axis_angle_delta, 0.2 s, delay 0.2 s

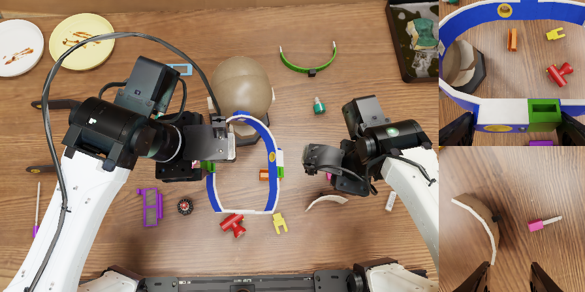R 221 -205 117, 3 8 -100, 97 -26 0, 30. L 232 72 281, 8 -49 -87, -99 3 -11, 60. Camera 36 34 888, 33 1 -94, -3 -100 -3

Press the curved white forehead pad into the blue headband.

right position: -1.8 -0.8 -2.3; rotation: -0.61 0.16 0.77 6.7; gripper: 3.0
left position: 0.0 0.0 0.0; gripper: 1.9
